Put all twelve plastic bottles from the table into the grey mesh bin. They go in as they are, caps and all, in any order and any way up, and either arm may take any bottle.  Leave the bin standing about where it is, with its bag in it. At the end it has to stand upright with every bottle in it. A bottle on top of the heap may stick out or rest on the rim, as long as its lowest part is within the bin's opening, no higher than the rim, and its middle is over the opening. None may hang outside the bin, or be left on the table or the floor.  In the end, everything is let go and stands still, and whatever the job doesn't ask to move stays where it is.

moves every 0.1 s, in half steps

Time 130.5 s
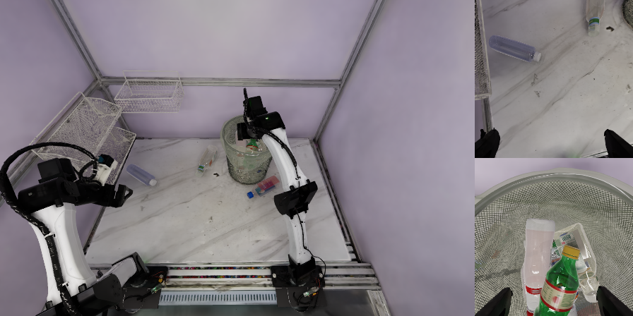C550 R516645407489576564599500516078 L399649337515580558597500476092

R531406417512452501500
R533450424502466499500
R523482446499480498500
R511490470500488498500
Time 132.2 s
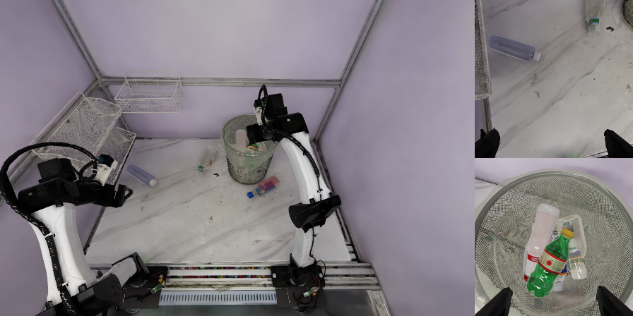C550 R522636396478574563594499533078 L399649337515580558597500476092

R497504503
R498506501
R498506501
R498506501
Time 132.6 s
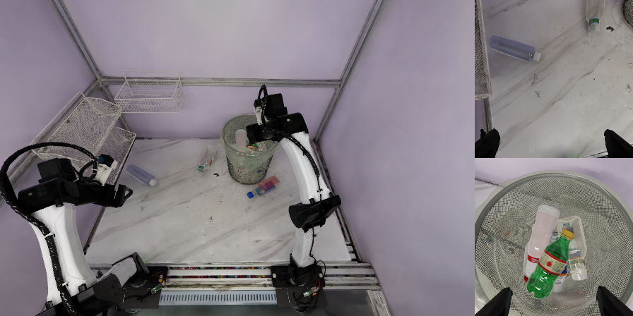C550 R522636396478574563594499533078 L399649337515580558597500476092

R498504501
R498504501
R530502454482526514500 L517510539496508501495
R562502404465552526500 L534520578492514500495
R588502367454572536500 L561536614488520499493
R599492347453582540500 L566546633485516501500
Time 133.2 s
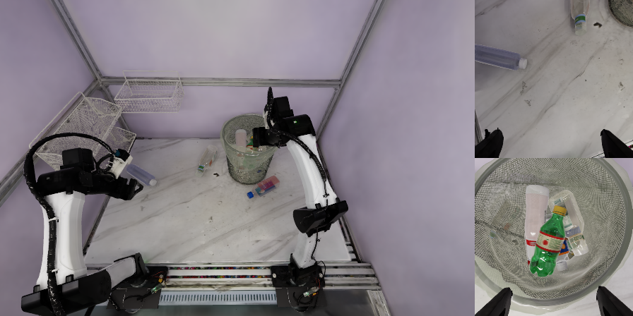C550 R529637385482581557598513512078 L408654347523584549593496463085

R594506350452588538500 L571546639489510503500
R586530360448590535500 L576540638495504505500
R575568388444588526500 L576534636501498506500
R567590409444584519500 L578540636502494507500
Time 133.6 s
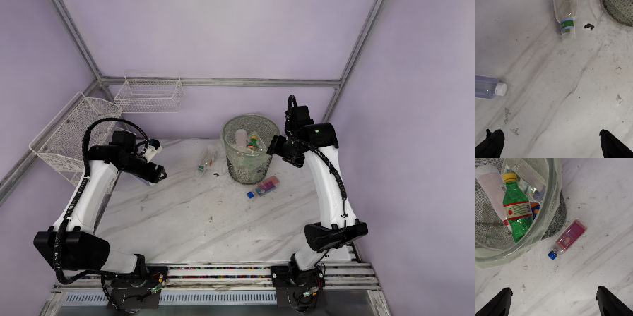C550 R541639369488588547592527472078 L420663365526589538589493456084

R548610448456574520500 L580546637504490507500
R534620477468564521500 L580548637507486506500
R514620520494556534500 L580544637511484505500
R498612557520552544500 L579542639516482504500
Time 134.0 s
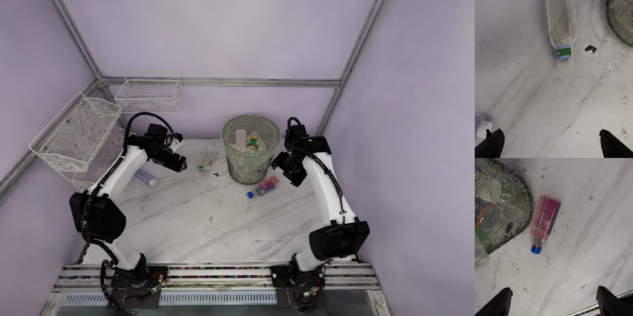C550 R548661362492596526575523438078 L435674384524590536590494456084

R490598574538544548500 L580544637517480504500
R486582581548536549500 L582546635520478503500
R486562575547528542500 L577544624520478501500
R486552565542522537500 L570542612521480499500
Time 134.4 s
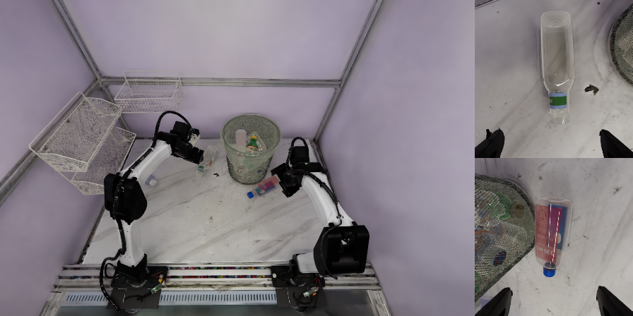C550 R547684368478589541551546427078 L451685405520588543592498461084

R491550537527516525500 L551542585515484499500
R500552510511512515500 L538546563508488500500
R503526505506508508500 L521530540504492501500
R503504505505504505500 L510516525504494501500
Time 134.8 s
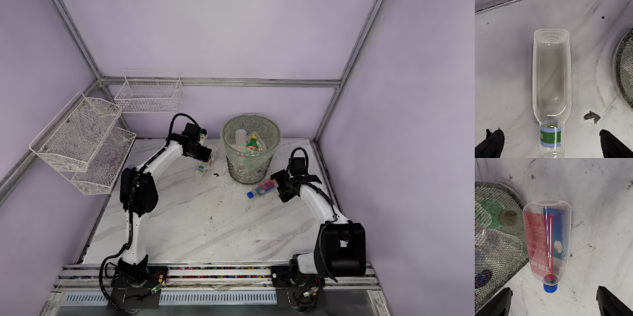C550 R547694369474585545543553427078 L457692412519587545593498465084

R502490509506504501500 L504500517504494501500
R503492505 L503496513506496501500
R504494501 L501496513505496503500
R502494499 L502502511503496503500
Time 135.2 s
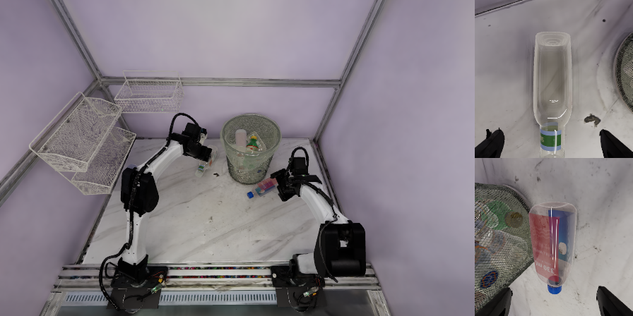C550 R547693370473584547542554428078 L457691413518587546594499466084

R503496497 L502502509
R503496497 L502502507
R503498497 L501504504
L500504502
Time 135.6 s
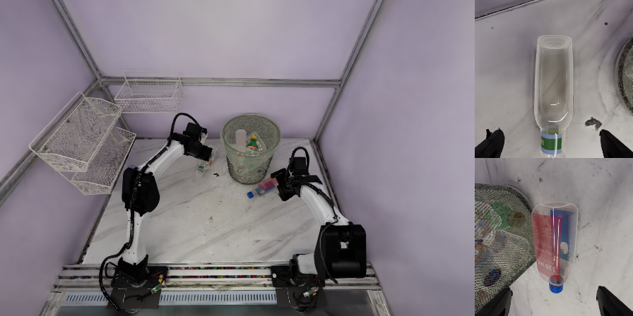C550 R547692370473583548542555428078 L457691414517586547594500467084

R501502496
R501504496
R501502496
R503502497
R501502496
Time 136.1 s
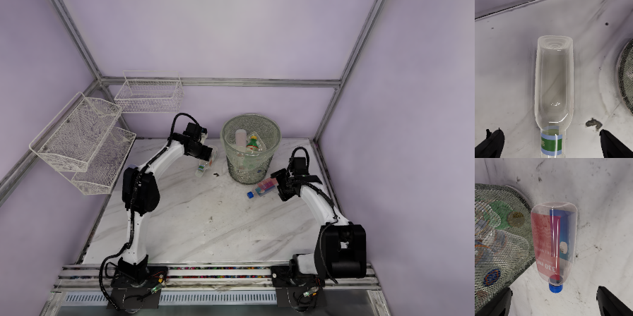C550 R547692370473584548542555428078 L457692414517586548594500467084

R502502499
hold
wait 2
R493522546510498500500 L511532523507500498500
R486546591520498501500 L521566548512498495500
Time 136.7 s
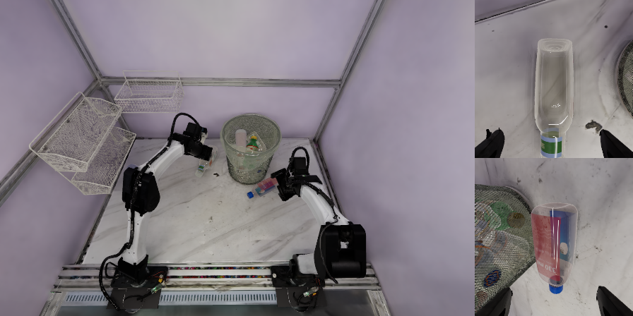C550 R547693372473583549542556428078 L458692416518585550594500467084

R476578597516498502500 L522600553509500496500
R470600581508500502500 L517622541500500500500
R468584546502498500500 L508608518493500502500
R472568524498498501500 L503580505493500504500
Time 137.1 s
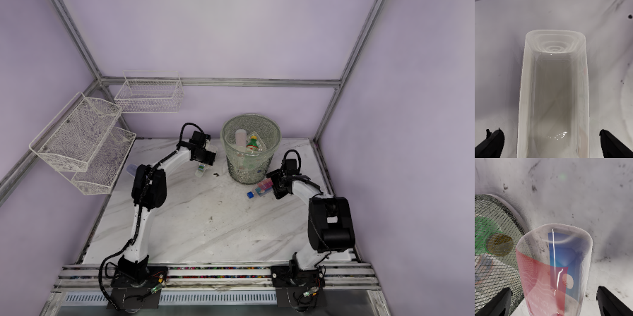C550 R544708380473583548542555428078 L460710421517586548594499467084

R482540514498498501495 L500540500496500501495
R489524512500498500495 L500518498500500502495
R490514508500498500490 L500510498500500502490
R490512508502498500490 L499512496498500501490
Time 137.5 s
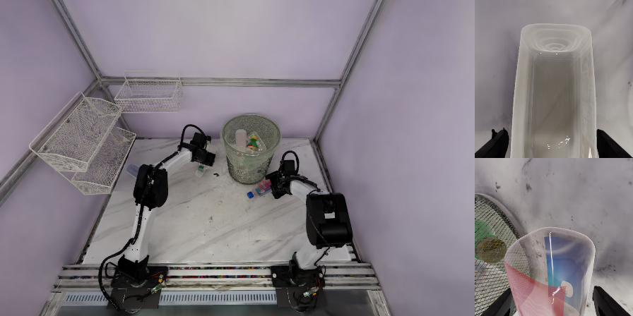C550 R544711381473584548542555427068 L460712422517586549594499467073

R490512506500498500490 L498514493498500501490
R490514506500498500490 L498514493498500501490
R491514504500498500490 L498512493498500501490
R494512501498498500490 L499506496498500501490
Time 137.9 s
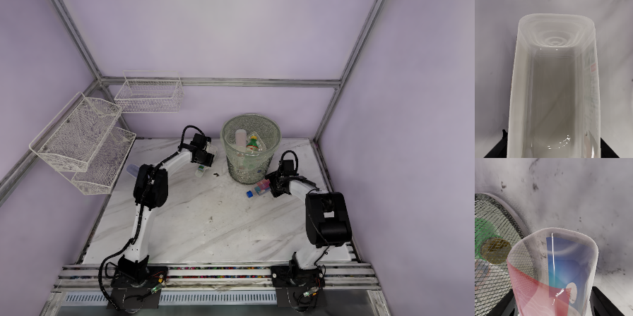C550 R543711383473582550542557429063 L460714422517586548594499467059

R497512495496500499495 L500502498500500502490
R500512492494500501495 L500502498500500500490
R500512492494500501495 L500502498498500500490
R502512492494500499505 L500502498498500500490
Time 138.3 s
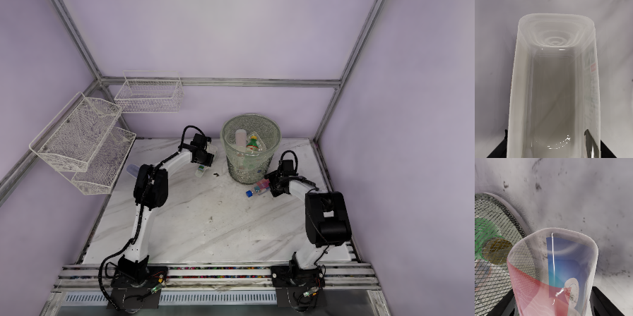C550 R542711383473582550542557429063 L460714422517586548594500467057

R502512492 L500502498498500500495
R502512492494500499500 L500502498498500500495
R502512492494500499500 L500502498498500500495
R502512490 L500502498498500500505
R502512490494500499500
R502512490494500499500
R502512490494500499500
R500512490494500499500
R500512490494500499500
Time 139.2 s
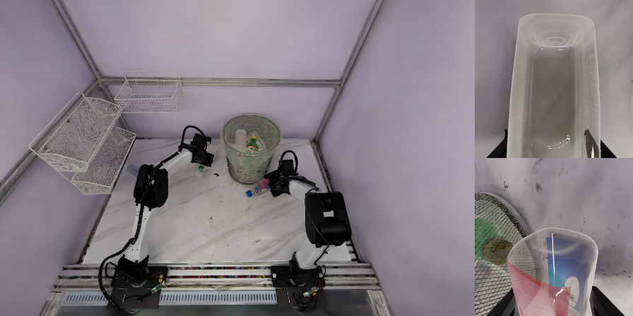C550 R542711383473582550542557429063 L460714422517586548595500467057

R502512490494500499500
R502512490494500499500
R502512490494500499500
R502512490494500499500
R502512490494500499500
R502512490494500499500
R502512490494500499500 L491450487495500505500
R500512490494500499500 L484402473490500508500
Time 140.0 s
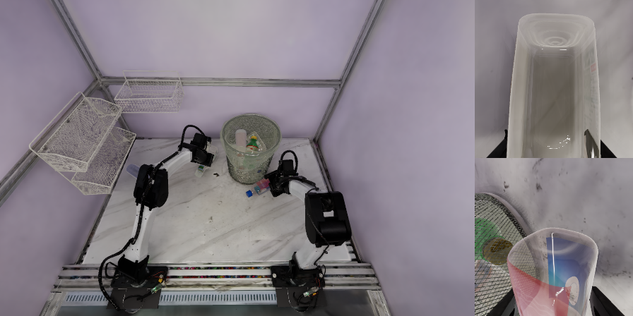C550 R542711383473582550542557429063 L460713421516587547595500467057

R502512490494500499500 L478344482504500509500
R502512490494500499500 L474306498523500508500
R500512490494500499500 L468286503539500509500
R500512490494500499500 L467258508551502508500
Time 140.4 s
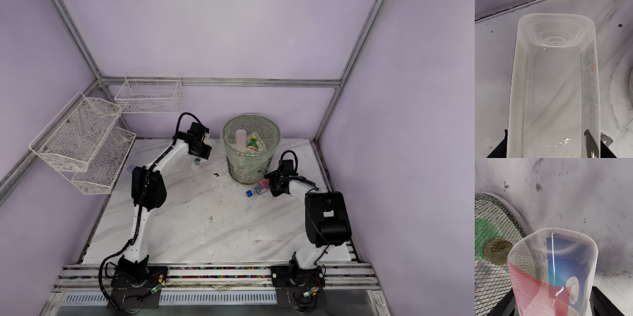C550 R542711383473582550542557430063 L457693420512587549595505468057

R500512490494500499500 L477236511564502507500
R502512490494500499500 L485226511571500505500
R502512490494500499500 L503234503574500502500
R502512490494500499500 L521240497576502500500
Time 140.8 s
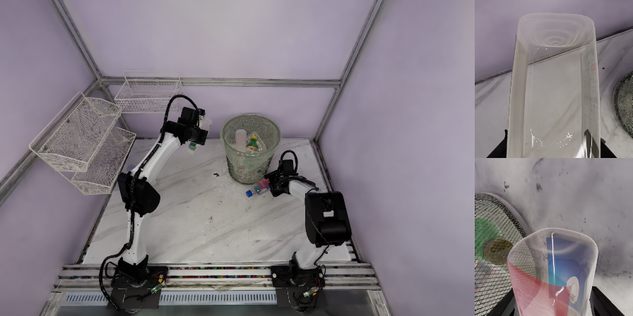C550 R542711383473582550542557430063 L457662421511571569594515470057

R500512490494500499500 L546254491576504494500
R500512490494500499500 L561260488575504487500
R502512490494500499500 L577264482576508477500
R502512490494500499500 L587264474575510471500
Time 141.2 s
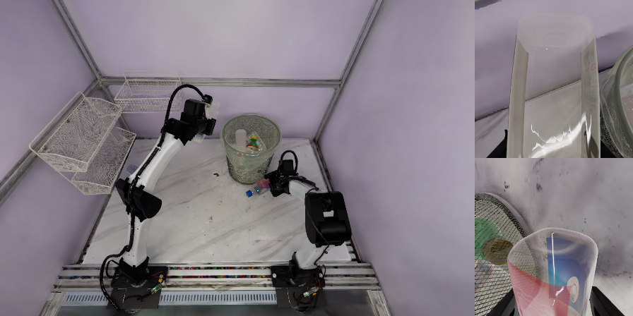C550 R542711383473582550542557430063 L470639420518550584593520469057

R502512490494500499500 L595272464574510467500
R500512490494500499500 L602276455573510464500
R502512490494500499500 L616332456559510467500
R502512490494500499500 L627392461546510472500
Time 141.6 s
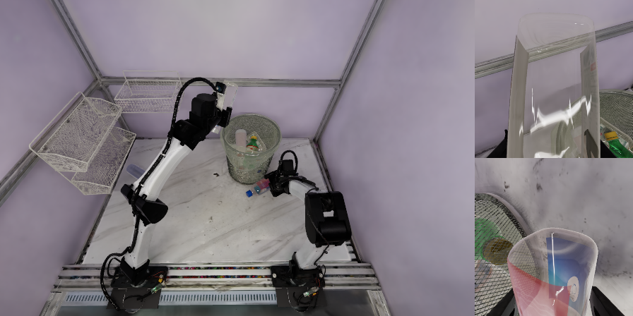C550 R542711383473582550542557430063 L490615412532523592592515465057

R502512490494500499500 L619480486528506486500
R502512490494500499500 L610542504515502496500
R502512490494500499500 L578566525511494505500
R500512490494500501500 L557568537512488509500
